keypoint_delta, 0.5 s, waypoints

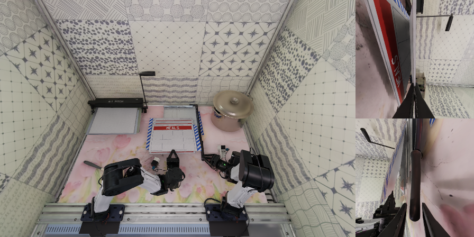R 172 841 393, -79 26 55, 31 95 1, 32. L -16 783 399, -1 9 100, 0 -100 9, 3. Camera 888, 1 77 64, 100 -1 0

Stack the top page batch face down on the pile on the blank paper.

R495501501503506503501498501 L492469502500494499500486501
